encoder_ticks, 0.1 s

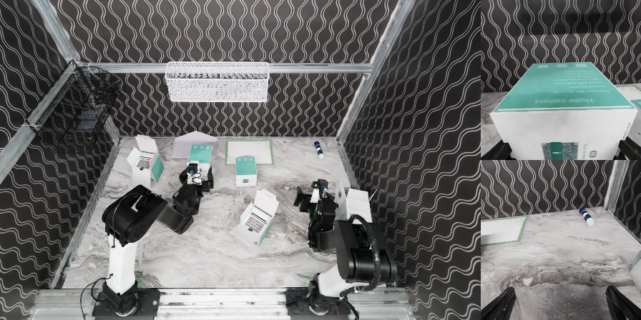R joints -5 88 14 58 -1 4, 368 -335 96, 96 -7 -28, -9 -99 -7, 92. L joints -34 119 43 75 -29 -1, 454 106 128, 100 -8 -1, -8 -100 0, 81. Camera -123 -47 895, 63 -1 -78, -1 -100 1
1991,3048,2205,2711,2037,2094,92,1662,3398,2539,2906,1721,2040,81

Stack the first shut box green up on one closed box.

1991,3048,2205,2711,2037,2094,92,1662,3398,2539,2906,1721,2040,77
